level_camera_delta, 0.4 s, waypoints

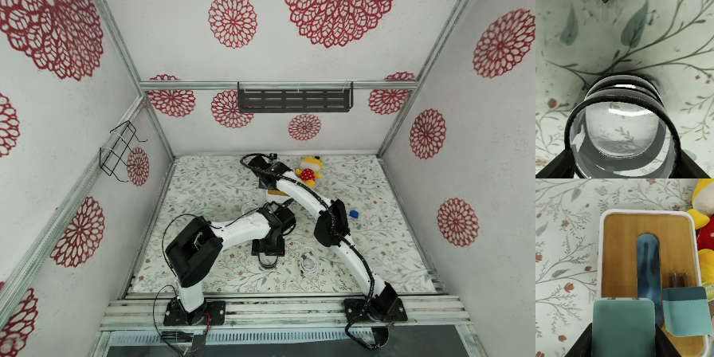R 24 767 620, 11 79 60, 99 -4 -13, 39. L 3 835 325, 1 100 0, 100 -1 -3, 72. Camera 879, 0 77 64, 100 0 0

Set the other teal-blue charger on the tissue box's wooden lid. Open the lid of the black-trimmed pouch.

R504497500499500501490 L498504499500501501496
